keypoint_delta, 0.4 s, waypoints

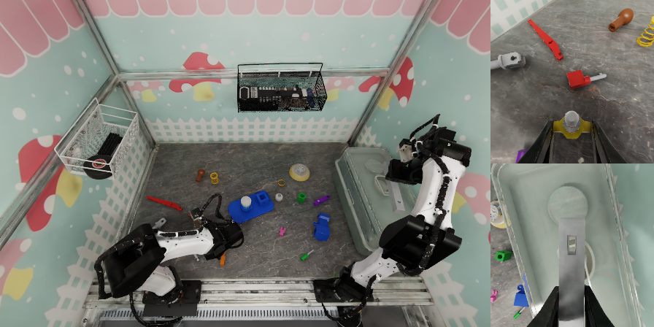R 526 612 431, 8 93 37, 97 1 -24, 24. L -182 827 335, -48 59 65, 82 4 57, 37. Camera 883, 0 78 63, 100 0 0

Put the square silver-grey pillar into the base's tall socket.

R500489499515498501489498507 L534450505529560439543555464
